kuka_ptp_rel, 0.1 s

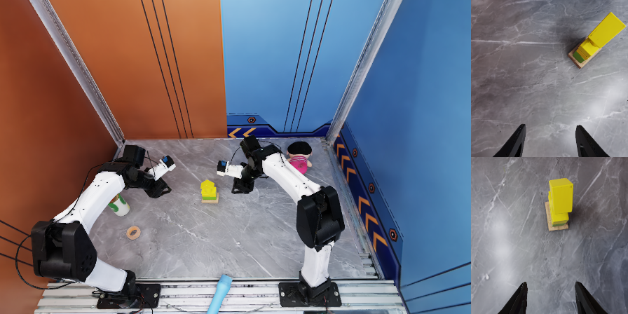R joints 26 107 92 -58 -24 -50, 348 -60 162, 8 49 -87, 98 -17 0, 52. L joints -4 88 71 -50 19 38, 348 221 162, 34 -36 -87, -73 -69 0, 53. Camera -129 -65 899, 65 0 -76, -1 -100 -1

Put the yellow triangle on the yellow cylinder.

END
